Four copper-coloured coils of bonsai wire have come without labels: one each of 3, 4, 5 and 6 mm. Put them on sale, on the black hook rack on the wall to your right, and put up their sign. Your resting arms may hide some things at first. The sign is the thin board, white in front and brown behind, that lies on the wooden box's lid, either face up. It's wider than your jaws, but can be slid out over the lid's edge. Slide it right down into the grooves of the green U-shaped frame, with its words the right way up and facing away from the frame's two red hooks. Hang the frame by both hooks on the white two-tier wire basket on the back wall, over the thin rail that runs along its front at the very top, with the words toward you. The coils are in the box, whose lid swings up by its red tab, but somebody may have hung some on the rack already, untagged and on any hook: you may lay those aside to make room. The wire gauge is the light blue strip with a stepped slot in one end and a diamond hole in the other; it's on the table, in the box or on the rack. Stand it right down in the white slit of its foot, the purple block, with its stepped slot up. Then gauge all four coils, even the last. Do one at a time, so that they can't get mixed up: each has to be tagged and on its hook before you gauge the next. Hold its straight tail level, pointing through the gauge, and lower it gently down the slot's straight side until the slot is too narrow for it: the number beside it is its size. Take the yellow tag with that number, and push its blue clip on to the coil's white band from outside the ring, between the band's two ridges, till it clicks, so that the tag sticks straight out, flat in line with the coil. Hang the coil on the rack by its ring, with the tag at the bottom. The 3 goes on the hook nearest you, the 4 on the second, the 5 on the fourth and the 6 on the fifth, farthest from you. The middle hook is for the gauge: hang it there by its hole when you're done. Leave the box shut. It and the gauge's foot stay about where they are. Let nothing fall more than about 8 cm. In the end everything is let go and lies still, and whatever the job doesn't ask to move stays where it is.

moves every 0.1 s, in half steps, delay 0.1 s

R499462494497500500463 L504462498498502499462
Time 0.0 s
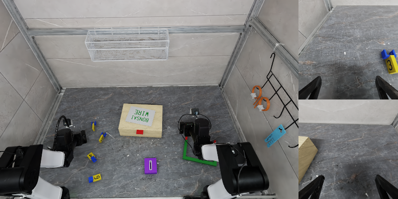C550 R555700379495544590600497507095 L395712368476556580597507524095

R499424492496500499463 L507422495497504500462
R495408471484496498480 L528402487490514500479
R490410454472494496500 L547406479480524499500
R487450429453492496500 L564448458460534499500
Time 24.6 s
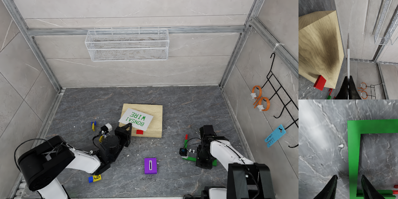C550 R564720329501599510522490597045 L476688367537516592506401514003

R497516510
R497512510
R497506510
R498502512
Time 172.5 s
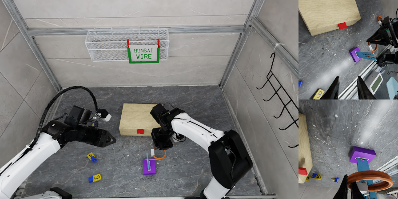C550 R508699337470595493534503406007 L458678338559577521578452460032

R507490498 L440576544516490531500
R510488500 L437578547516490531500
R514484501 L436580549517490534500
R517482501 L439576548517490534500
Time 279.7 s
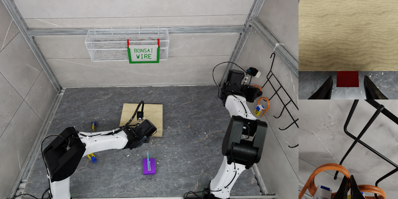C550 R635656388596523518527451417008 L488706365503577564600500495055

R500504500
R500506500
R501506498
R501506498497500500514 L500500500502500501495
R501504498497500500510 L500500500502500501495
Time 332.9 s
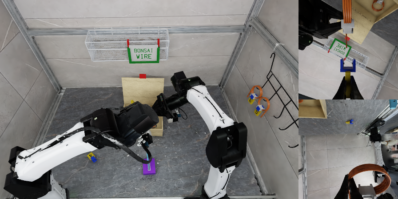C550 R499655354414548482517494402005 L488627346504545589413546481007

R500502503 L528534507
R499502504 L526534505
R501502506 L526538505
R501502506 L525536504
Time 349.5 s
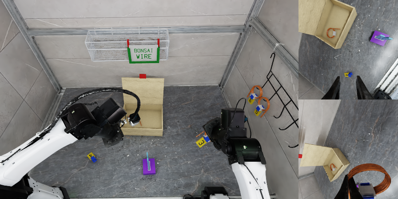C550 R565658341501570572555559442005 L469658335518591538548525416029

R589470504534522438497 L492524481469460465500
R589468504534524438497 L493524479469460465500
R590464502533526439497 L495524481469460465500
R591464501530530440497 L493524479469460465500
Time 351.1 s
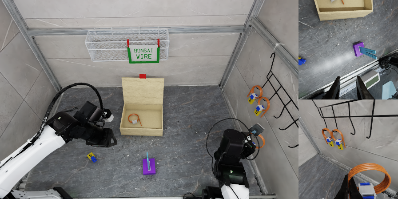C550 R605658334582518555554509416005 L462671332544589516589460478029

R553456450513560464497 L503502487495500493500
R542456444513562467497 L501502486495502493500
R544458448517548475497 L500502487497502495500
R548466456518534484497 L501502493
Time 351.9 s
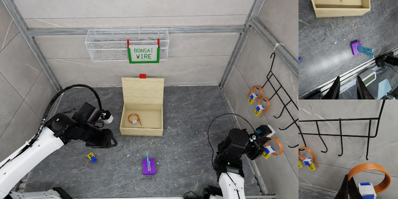C550 R617655327596502526526501404005 L462671330547587514588457480029

R519490492512502494497
R519490492512502494497
R518490494512502494497
R518488494512502494497
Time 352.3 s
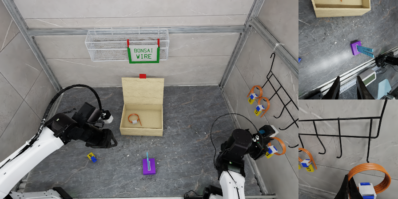C550 R621655327597502526526501403005 L462671330547587514588457480029

R516488492512502494497
R509484492512502494497
R503482490513502493497
R500482490513502493497
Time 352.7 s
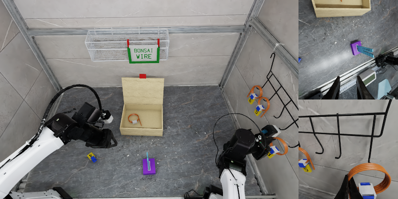C550 R623657328596504527527500404005 L462671330547587514588457480029

R500480487513504493497
R501482486513506493497
R501482486512506494497
R500482487512506494497
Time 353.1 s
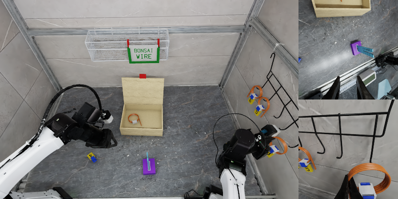C550 R623657328596503528528501404005 L462671330547587514588457480029

R502482488511504496497
R502488491508504496497
R502494494
hold
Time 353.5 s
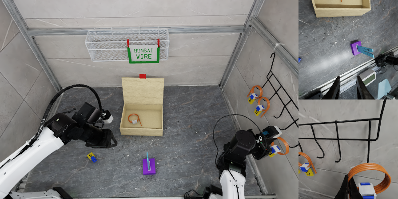C550 R623654326597499526526505404005 L462671330547587514588457480029

hold
hold
R499504502
R499504502
R499504502
R499504502
R500504503
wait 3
R517502501
R536502500
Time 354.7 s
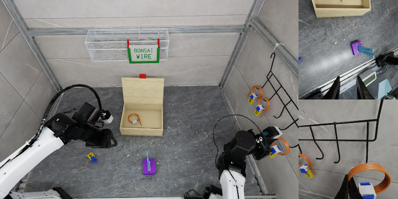C550 R623654326597499525525505403005 L462671330546587514588457479029

R550500499
R553496507503496500497
R533482513508494496497
R520474516512492494497
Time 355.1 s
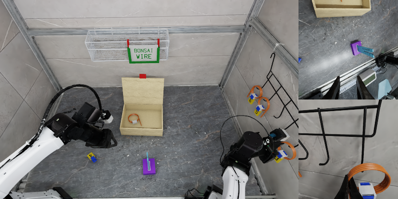C550 R632660323598505520520499402005 L462671330546587514588457479029

R513460516515492491497
R513462513515494491497
R513466510513496493497
R508476509513496493497
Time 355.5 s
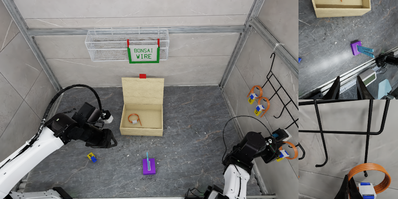C550 R633660325597504523523500403005 L462671330546587514588457479029

R505482507513496493497
R503490505512498494497
R502492504509498495497
R502498504508498496497
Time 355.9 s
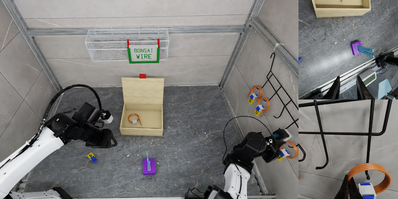C550 R634660326597502523523502403005 L462671330546587514588457479029

R500500503509498495497
R502502501509498495497
R502504501508498496497
R502502501507498498497
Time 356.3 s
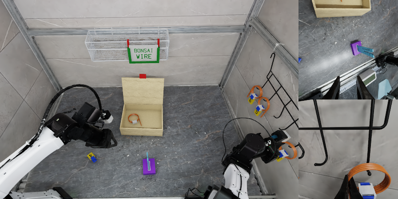C550 R634662326597501524524503403005 L462671330546587514588457479029

hold
hold
R500504500
R500504500
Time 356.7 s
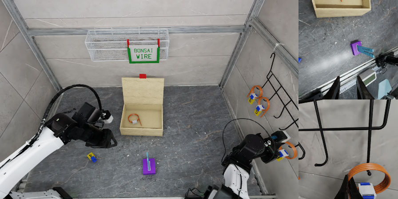C550 R634662326597500524524504403005 L462671330546587514588457479029

R500504500
R500504500
R500504500
R500504500
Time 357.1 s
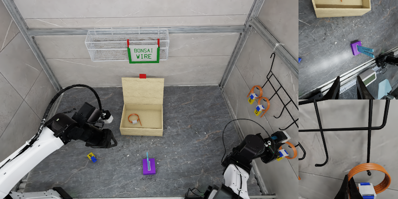C550 R634662326597499524524505403005 L462671330546587514588457479029

R500504500
R500504500
R500504500
R500504500
R500504500
R500504500499500502514
R500504500499500502513
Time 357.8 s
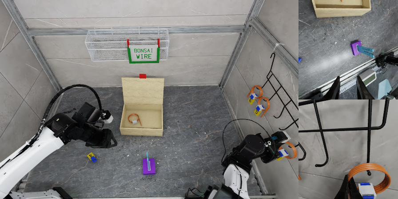C550 R634662326597499525525506403006 L462671330546587514588457479029

R500504500500500500510
R502496501
R502490501
R500486500
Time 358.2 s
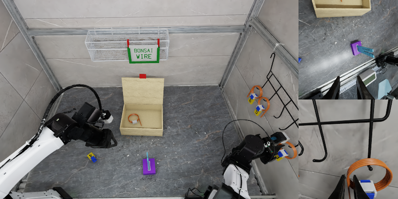C550 R634664326597502525524504403017 L462671330546587514588457479029

R500484500
R500486500
R500486500
R500490500
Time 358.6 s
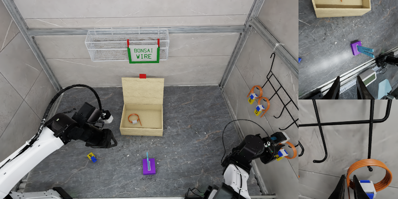C550 R634663326597500525525505403017 L462671330546587514588457479029

R484492500
R470492499
R450490496
R435500495
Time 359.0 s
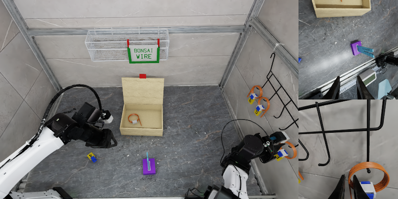C550 R630659326596496526526509404017 L462671330546587514588457479029

R424512499487500507500
R422522502481500511500
R439528500477502510500
R449540513467496512500
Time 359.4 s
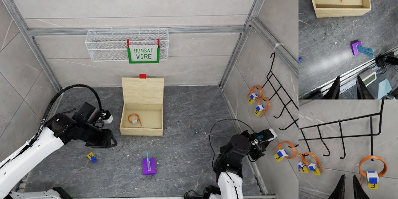C550 R617656329594496533533512406017 L462671330546587514588457479029

R452546528462486516500
R463540527466486514500
R451532533469482514500
R441534532469480514500
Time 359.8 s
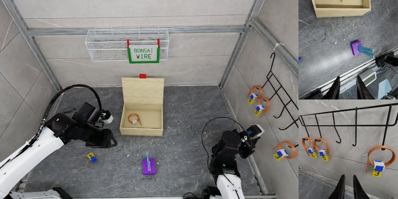C550 R610661333592506540540501408017 L462671330546587514588457479029

R438530533472478513500
R436530529473480512500
R435534525469482511500
R433534526469480511500
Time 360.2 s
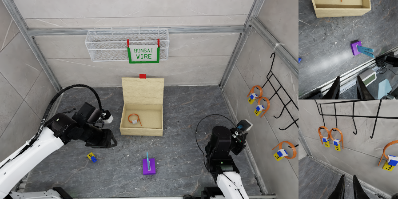C550 R598664341583516553554496416017 L462671330546587514588457479029

R431532522469480511500
R432532518471482510500
R429532518473482509500
R429532518471482508500
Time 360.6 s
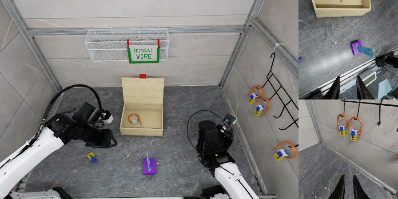C550 R586667347573528563567491426017 L462671330546587514588457479029

R431530517471480508500
R429528518473480509500
R427526518474478510500
R423528520473476509500
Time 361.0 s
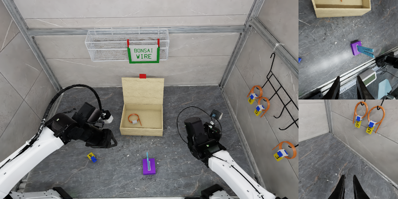C550 R574671353563538567576486436017 L462671330546587514588457479029

R421528519473476509500
R421528519473474509500
R418526519473474509500
R418528519471474508500
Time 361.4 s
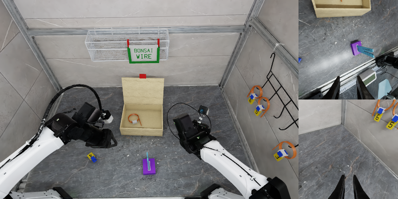C550 R561675358551549571585486449017 L462671330546587514588457479029

R415528520471472508500
R415528520471472508500
R414528519471472508500
R440520508476480504500
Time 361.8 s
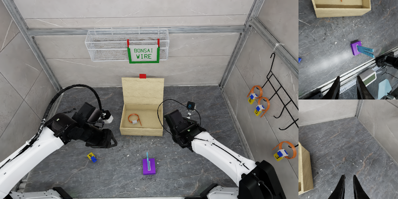C550 R547678364538559571592487463017 L462671330546587514588457479029

R440522508478478503500
R435522508475476503500
R419524515472472503500
R437520509477478500500
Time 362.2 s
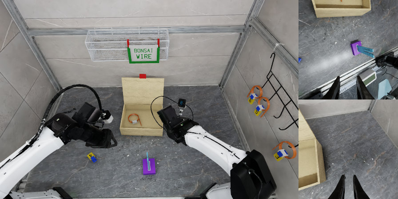C550 R536681368527566570596490473017 L462671330546587514588457479029

R437524506477476500500
R432524505476474501500
R416524513473470502500
R434520506477476500500
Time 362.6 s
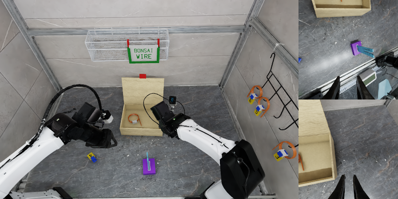C550 R526683372516572567598493484017 L462671330546587514588457479029

R435524502477476500500
R432526502474474500500
R417528508473470502500
R432524502477474500500
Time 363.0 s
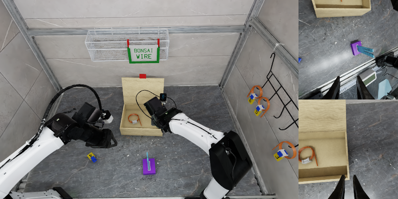C550 R514685376506577563600496495017 L462671330546587514588457479029

R434526496477474500500
R430526495477474500500
R415526504476470501500
R433526498477476500500
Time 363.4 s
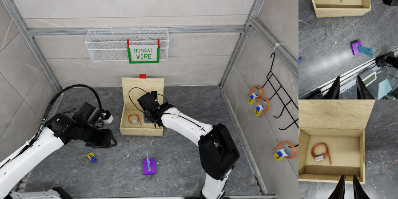C550 R503687379496581558600501506017 L462671330546587514588457479029

R432528492476476499500
R431526491476474499500
R415526494474472500500
R434526486478476498500
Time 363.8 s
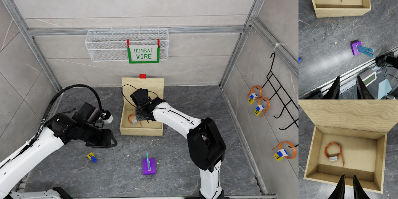C550 R491689383486585552599506516017 L462671330546587514588457479029

R435530482477478497500
R435530479478478495500
R426526484480478497500
R438530479481480495500
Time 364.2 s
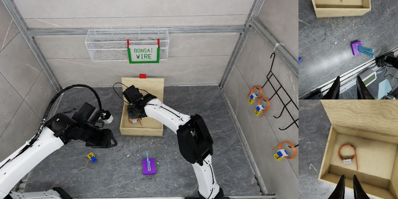C550 R479691385479586546597511524017 L462671330546587514588457479029

R463542479482486494500
R485548483485490490500
R494550488487492490500
R497538490489494491500
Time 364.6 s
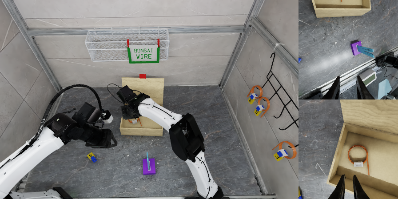C550 R474695385477588541595512527017 L462671330546587514588457479029

R496532492491494493500
R497524495494496495500
R495526496495496493500
R495530496495496493500
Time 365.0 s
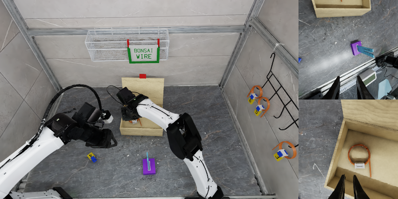C550 R473698385478589540595512528017 L462671330546587514588457479029

R497532498495496493500
R496532499495496493500
R497524498497496495500
R498520496497496495500
